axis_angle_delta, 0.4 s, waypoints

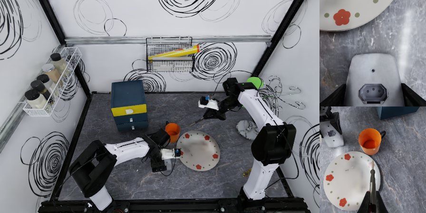R 381 -175 208, 5 59 -81, 100 -9 0, 9. L 213 52 47, 6 -30 -95, -100 -8 -3, 84. Camera -119 74 886, 64 -1 -77, -1 -100 1

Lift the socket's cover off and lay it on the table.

right position: 0.0 0.0 0.0; rotation: 0.04 1.00 0.07 0.1; gripper: 0.0
left position: 0.7 0.5 5.0; rotation: -0.55 -0.40 0.73 1.2; gripper: 7.9
